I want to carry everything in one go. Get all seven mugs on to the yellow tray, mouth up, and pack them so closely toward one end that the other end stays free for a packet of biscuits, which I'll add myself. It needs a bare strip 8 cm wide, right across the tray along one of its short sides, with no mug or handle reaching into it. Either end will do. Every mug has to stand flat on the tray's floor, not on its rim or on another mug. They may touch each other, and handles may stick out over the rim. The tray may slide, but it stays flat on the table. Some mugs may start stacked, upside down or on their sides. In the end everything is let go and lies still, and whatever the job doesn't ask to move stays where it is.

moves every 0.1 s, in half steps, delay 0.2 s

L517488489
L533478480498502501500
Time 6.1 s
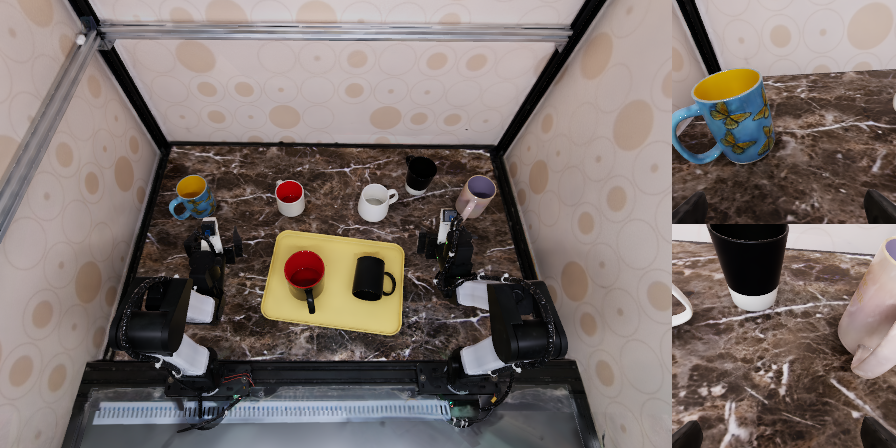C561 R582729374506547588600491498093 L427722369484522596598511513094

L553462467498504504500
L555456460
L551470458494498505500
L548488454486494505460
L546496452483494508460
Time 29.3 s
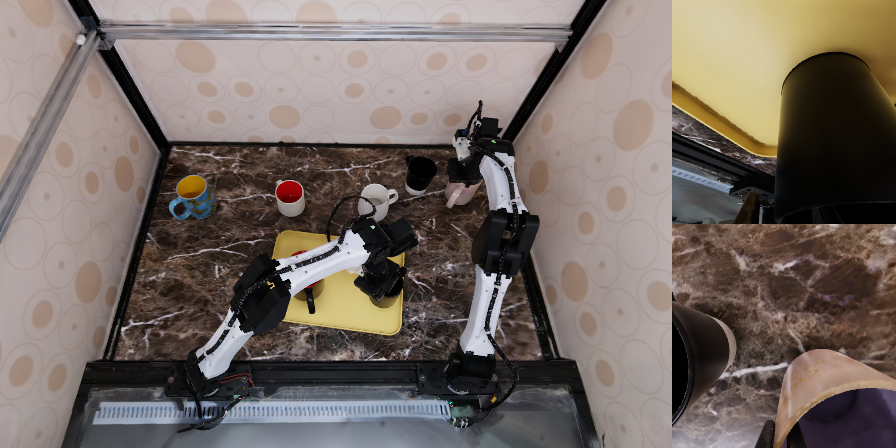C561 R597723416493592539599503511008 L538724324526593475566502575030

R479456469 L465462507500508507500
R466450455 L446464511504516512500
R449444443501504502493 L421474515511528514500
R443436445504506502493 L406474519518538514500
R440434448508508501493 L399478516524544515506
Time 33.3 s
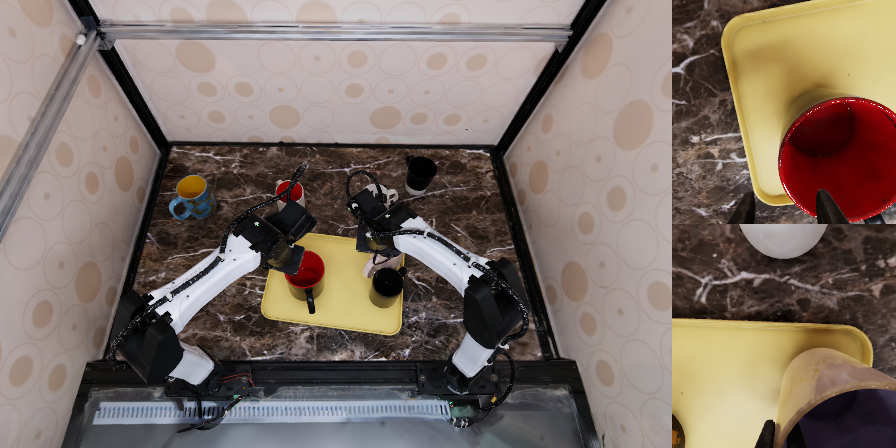C561 R533721358502595532600501492008 L477712341504597524596503473036

R505466524520504503493
R507464522518504501493
R507458522518504501493
R505456524518504501493
R505456524518504501493
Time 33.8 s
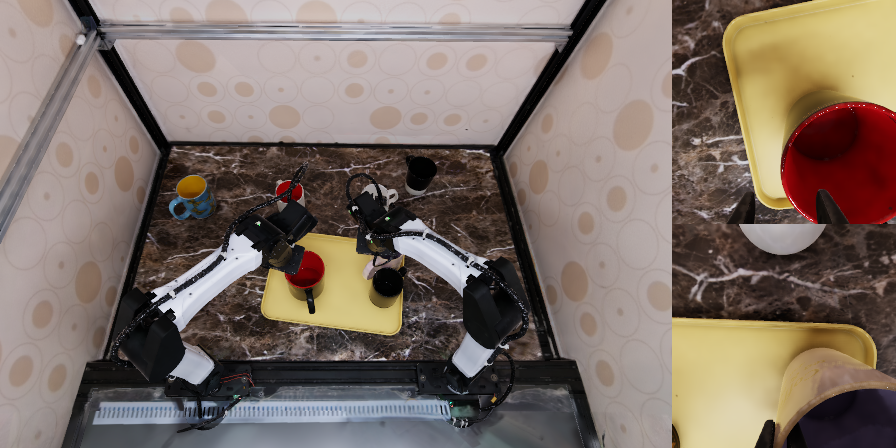C561 R533722358502595532600501492008 L477712341503597524596504472036

R507458522518504501493
R506458521517504502493
R503464518514502502493
R500478513508502501493
R498490511
R496496508
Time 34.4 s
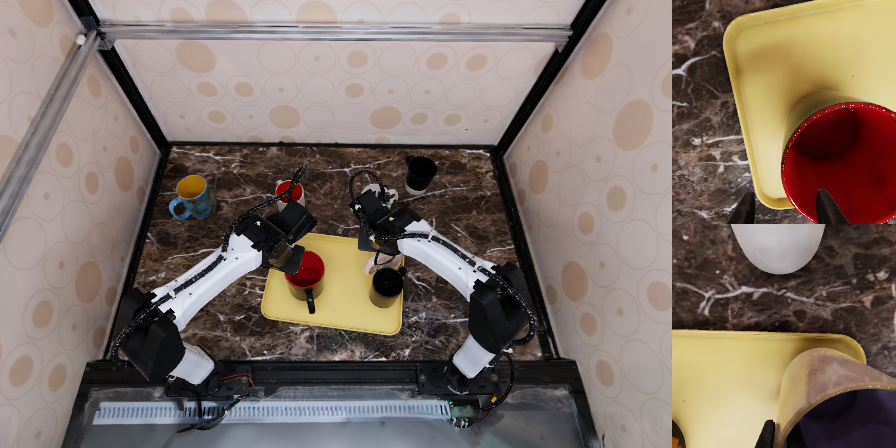C561 R534718359502592538600502491008 L477712341503597524596504472036

R496498505
hold
hold
hold
R498504501
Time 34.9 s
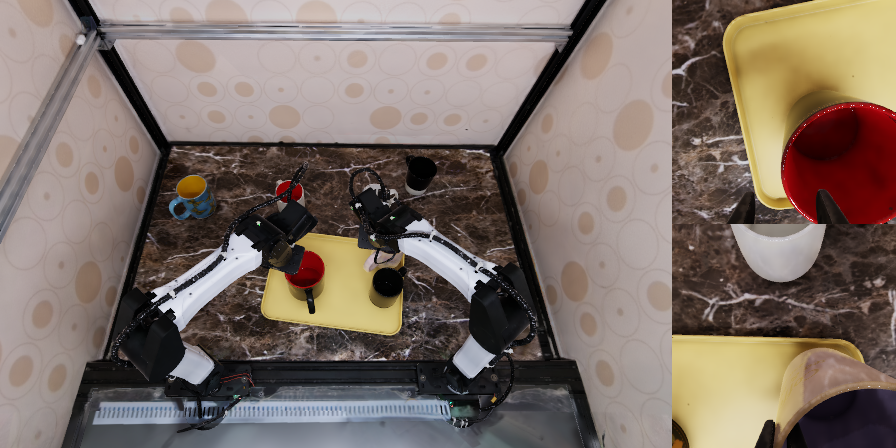C561 R534716360502592540600502490008 L477712341503597524596504472036

R493508498497504502493 L501516504
R489512496494508502493 L502530509
R491514494492508503493 L503532508
R495522494493504500493 L504532509502502499500
R500530487492500499493 L508526511
R502534486492500499493 L507526512503504498500
R502536486493498498493 L507524512
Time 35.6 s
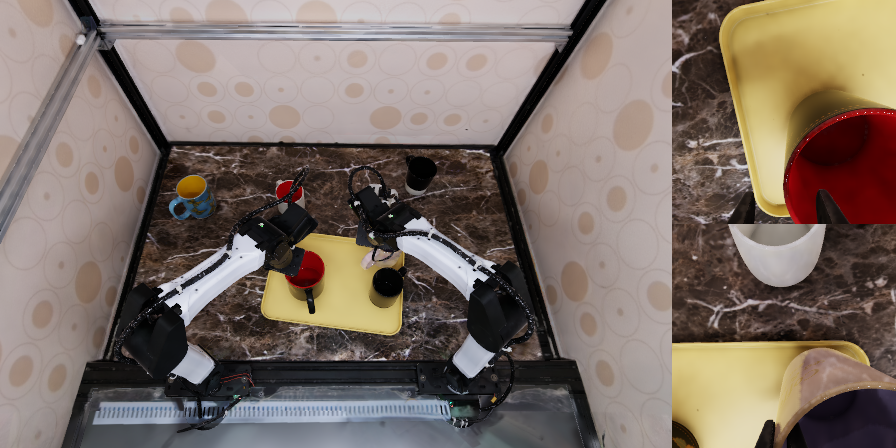C561 R533716361501591541599505486008 L476717342501597523596505473036

R502538483492498499493 L507518510
R507538480490498497493 L506516508
R511536479490498497493 L508516507
R513534477493498498493 L505520506
R515532476493498498493 L505520506
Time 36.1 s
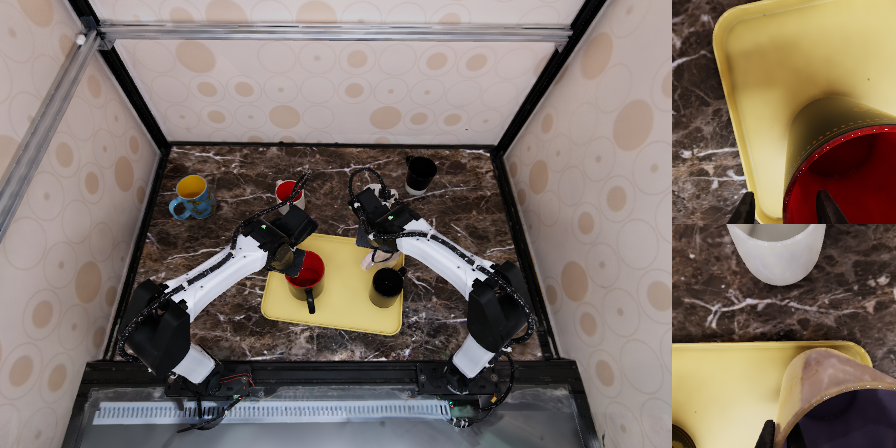C561 R533718361501591541599505486008 L476721343502597523596505472036

R511524479494498499493 L505514506
R508514484 L506508505
R503508488 L505504504
R505506486 L506502501
R505508484 L504502499
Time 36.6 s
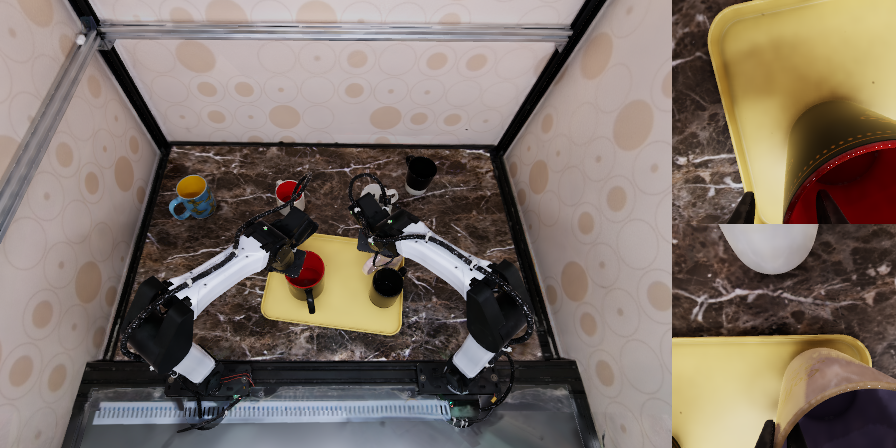C561 R534721360503592539599503486008 L476724344502597523596505472036

R503506485 L504502499
R500504490 L503502500
R498502494
R499502496
R499502496
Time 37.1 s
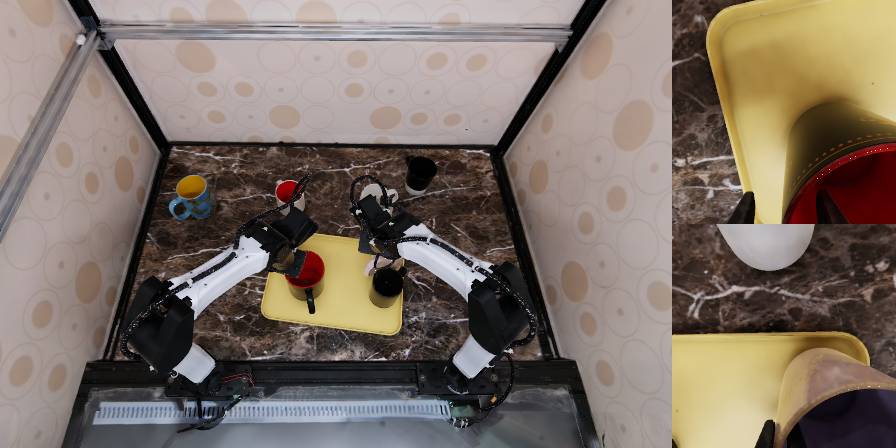C561 R535722359503592539599503486008 L477724344502597523596505472036

hold
hold
hold
hold
R502500499499500498524 L500500500500500500464
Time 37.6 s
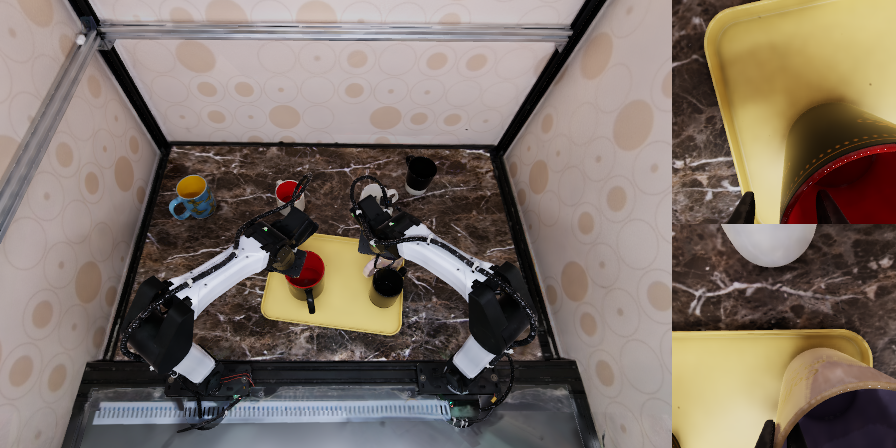C561 R535722358502592538599504486008 L477724344503597524596504471036

R502500499499500498524 L500500500500500500464
R502500499499500498518 L500500500502500499486
R502508499 L500500500502500499494
R502512499 L500500500500500500494
R502510499 L500500500500500500494
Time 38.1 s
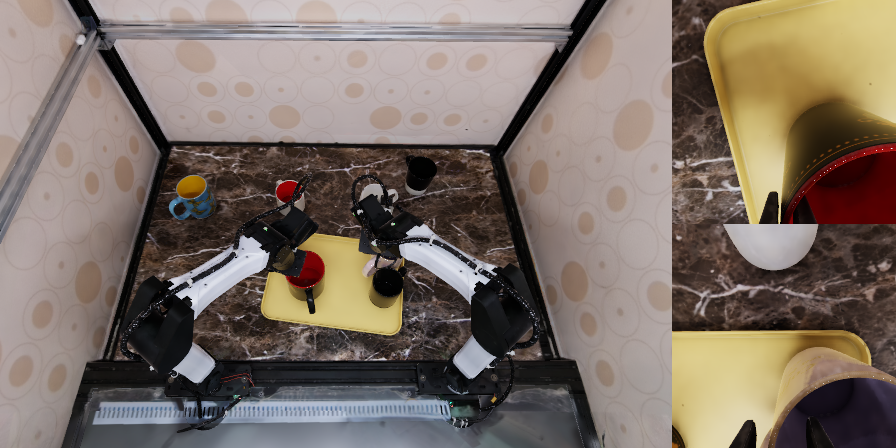C561 R535720358501592539599505487031 L477724344503597524596504471008

R502498496 L502492499
R501484494499502498500 L503484500
R500470493 L504474499
R500460487 L504464499500502500494
R499452496500500500500 L515456496500506500494
R498446507500498503500 L528448497502512499494
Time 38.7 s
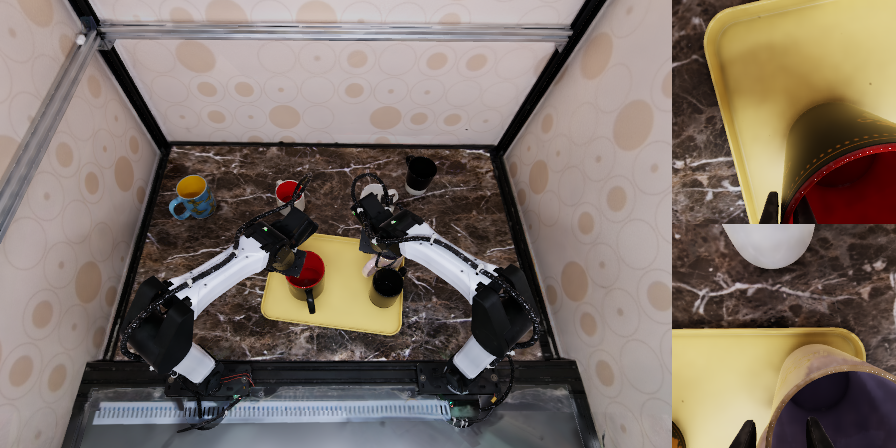C561 R535719358502593538599504487031 L477724343503597523596504471008

R496456538498492504506 L544448502506516495494
R496476561494486505506 L554450504508518494494
R495500576486480505500 L554454504507516492494
R493520550484482502500 L540460507505512494494
R486520548484476505500 L542460506507514492494
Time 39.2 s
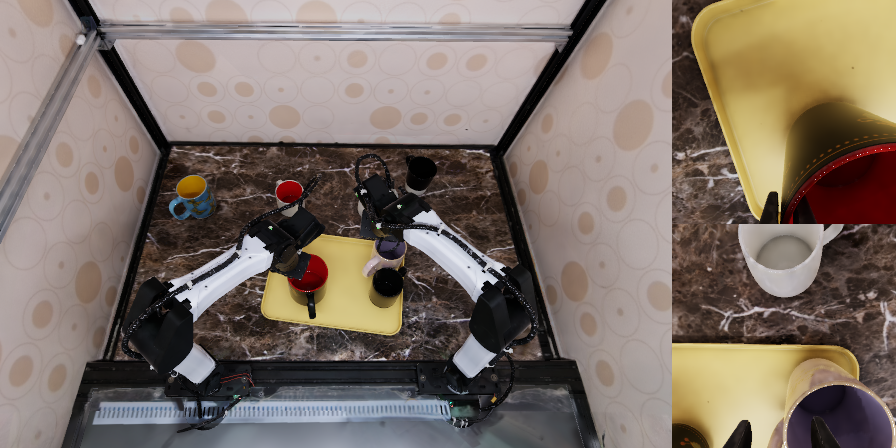C561 R535708365498592540599506489036 L480721341502598521593506464008

R483510553483474508500 L548458504507516492494
R479502574486470511500 L558456501507520492494
R486508554486478508500 L551458504507516492494
R487512545485476507500 L551456504508516491494
R484510548483474508500 L552456503506518491494
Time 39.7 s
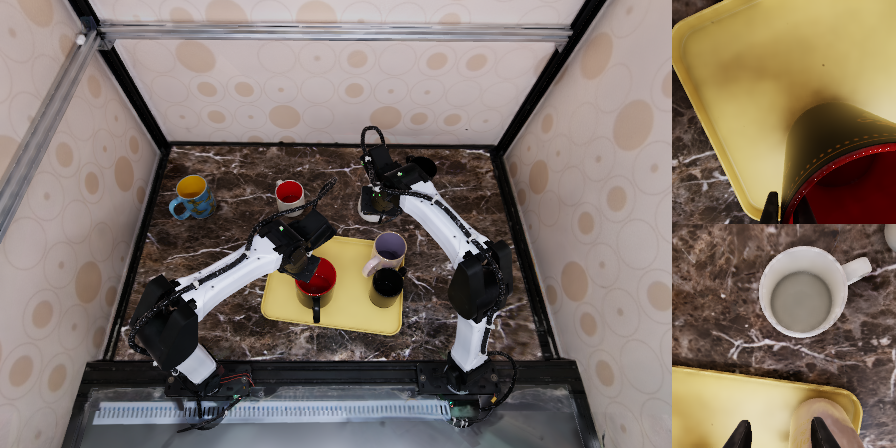C561 R534708381492594534600509500036 L486719339503598520589507455008

R481504567483472511500 L562452498506522491494
R491512544483478508500 L552456503506516491494
R493536528482480506500 L560450497506522491494
R487556515479480506500 L570446492506526491494
R476568518484484505500 L574454491506528491494
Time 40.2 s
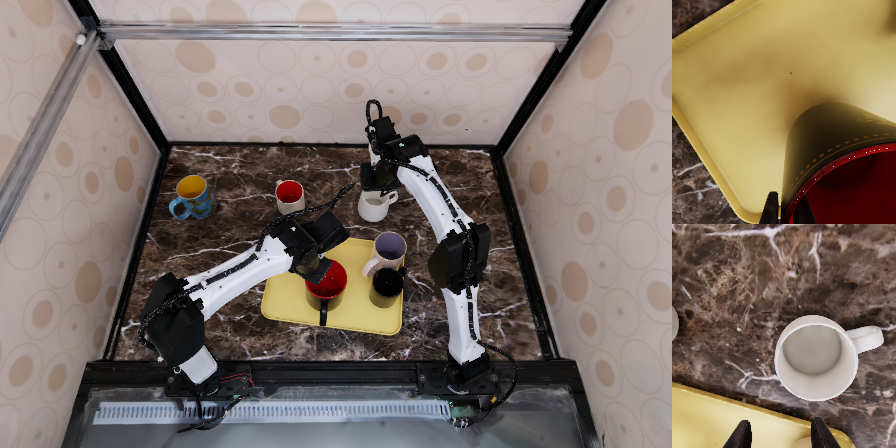C561 R533707395485594530599512511036 L493716338505598520584507446008

R476576511486488505500 L568464491504526489494
R483564498488492504500 L549472495503518490494
R486540498494496505500 L540484500503514490494
R487526503496496505500 L538486504504512489494
R487522500496498505500 L539486505506510488494
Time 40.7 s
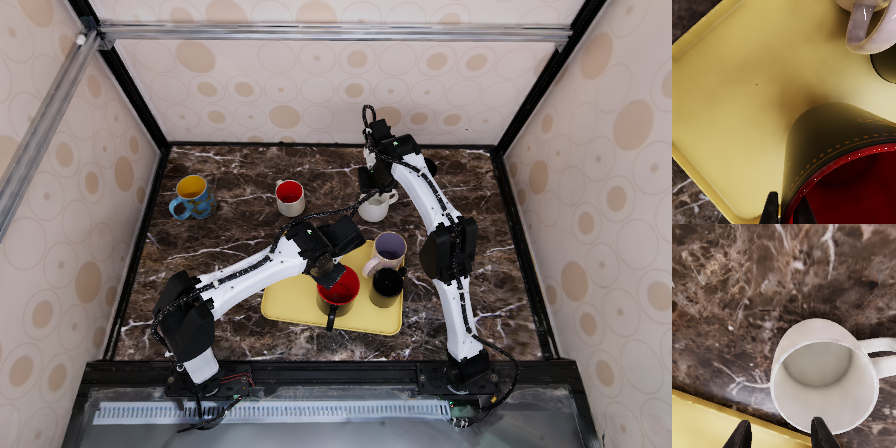C561 R531716398484596523598513517036 L501715335507598519575507434008

R489520498495498506500 L536490505506508488494
R489522498495498506500 L532494506506506488494
R490520497495498506500 L526498505504504489494
R490518497495498504500 L524500505503504490494
R494514499 L524498505503502490494
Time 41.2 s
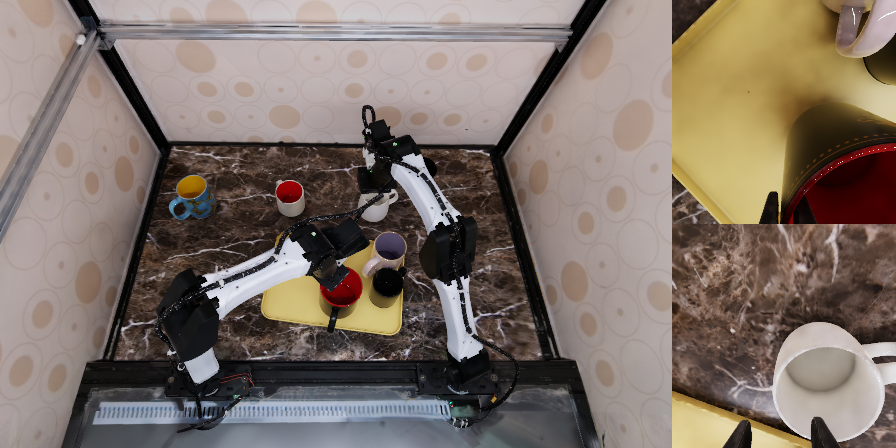C561 R530717398482596523598514517036 L503717335508598519572507431008

R496508501 L526498505503502488494
R498504501 L526492505503502488494
L526486505503502488494
L525480506504502489494
L525480506504502489494
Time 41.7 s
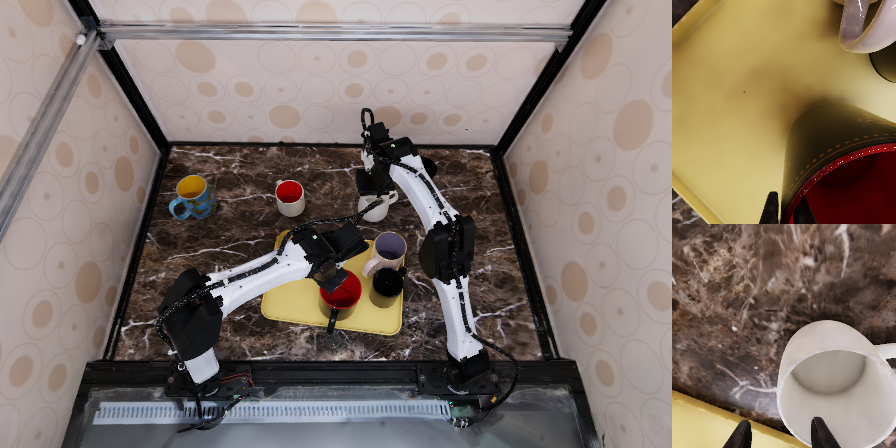C561 R529719398481596521597516518036 L503721334508598519572507431008

L524480505504502489494
L522480506503502490494
L519482505503502490494
L514482505502500493494
L511484504504500495494
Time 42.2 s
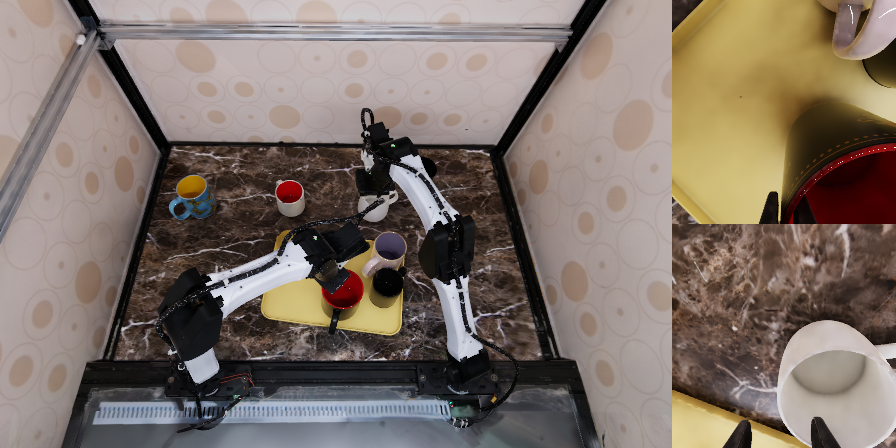C561 R529719398481596521597516518036 L504720334510598519572506431008

L508488504
L504492502
L500496503
hold
hold
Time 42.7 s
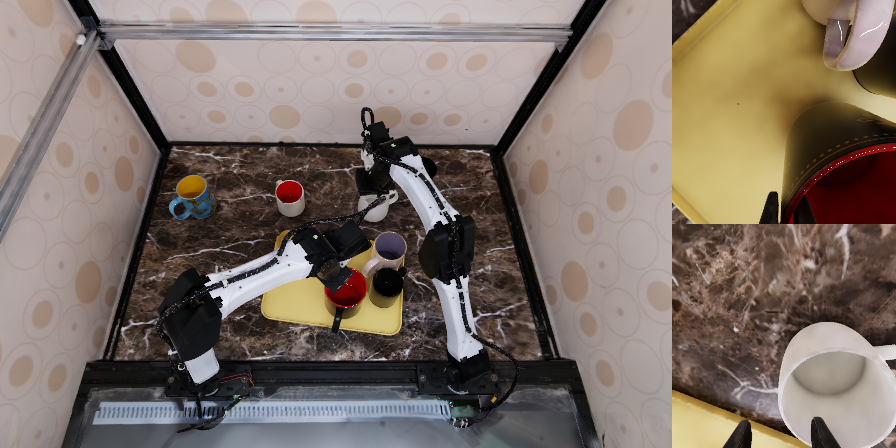C561 R529719398481596521597516518036 L506719335513597520571505430008

R497518502 L500502500500500497494
R493534508500502500500 L503506500499500496494
R492546509 L506516498
R490554507 L505524494
R490550507 L503530490
R492534509 L499530488
R493524508501504502500 L503528485
R495520504 L505526484
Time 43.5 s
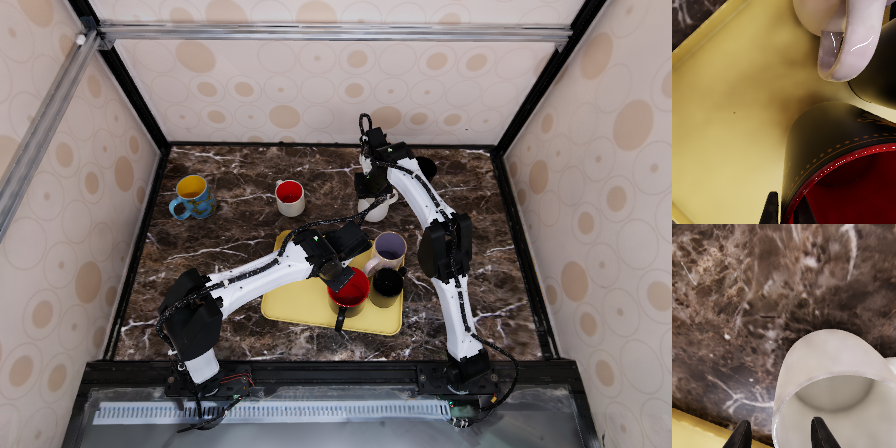C561 R529725399481596521597516518036 L508719335516597521571504430008

R496522501 L507526482495496504494
R497524500 L507528482495496504494
R496522501 L508530484495496504494
R494522499 L506530488495496504494
R496520498 L501526492495494504494
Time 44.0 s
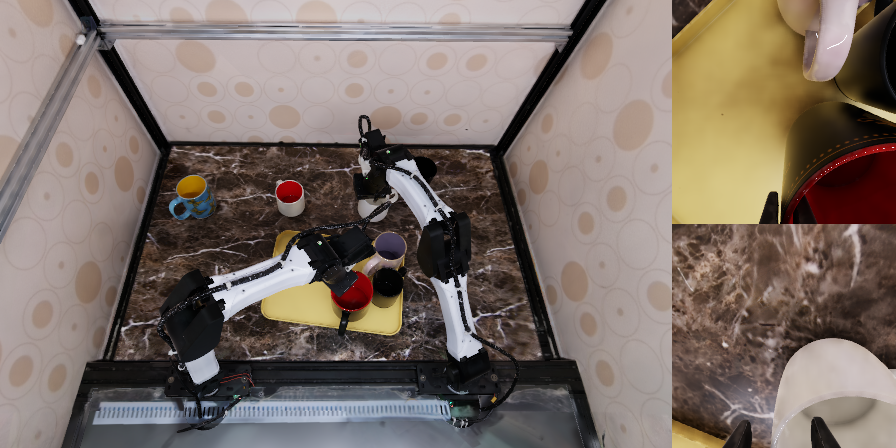C561 R528727401480596522597516518036 L511720333517596521570503429008

R496518495 L498524494496494505494
R498516494 L495522496498496504494
R498516494 L495520496498496504494
R498512494 L495520496
R498506497 L493520498498496504494
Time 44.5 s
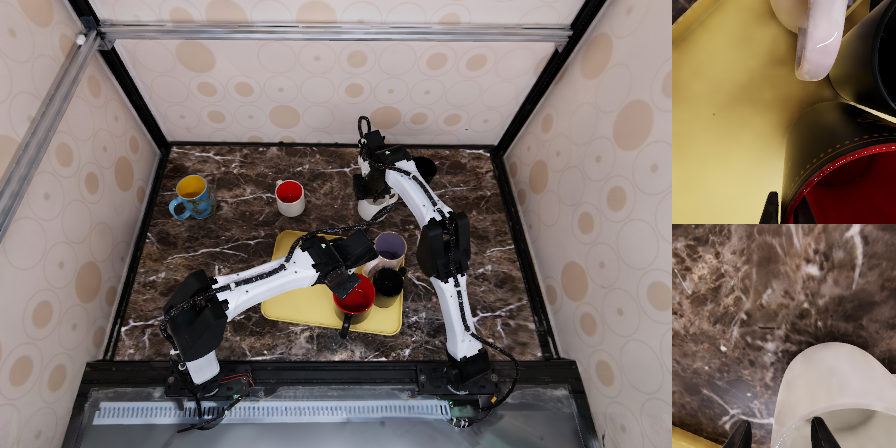C561 R528729401480596522597516518036 L512721332517597520571503429008

R496502498 L493520498
L493518498
R496498498 L493512498
R497494500 L497504500
R498494501
